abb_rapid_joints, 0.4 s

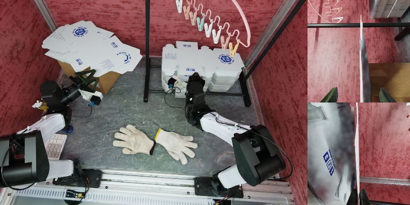R joints 27 90 44 36 37 -82, 437 -189 220, 98 -17 -13, 13 -3 99, 2. L joints 13 78 32 47 50 90, 380 255 245, 79 -61 0, 0 1 -100, 54. Camera -88 -23 853, 50 2 -86, 6 -100 1
T_ROB_R: MoveAbsJ [27.5,89.6,44.5,35.6,36.7,-82.0], vmax, fine, tool0;
T_ROB_R: g_MoveTo 1.6;
T_ROB_L: MoveAbsJ [13.2,78.5,31.7,46.8,50.1,90.3], vmax, fine, tool0;
T_ROB_L: g_MoveTo 53.6;

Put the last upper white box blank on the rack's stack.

T_ROB_R: MoveAbsJ [27.5,89.6,44.3,35.6,36.7,-82.0], vmax, fine, tool0;
T_ROB_R: g_MoveTo 0.0;
T_ROB_L: g_MoveTo 50.2;
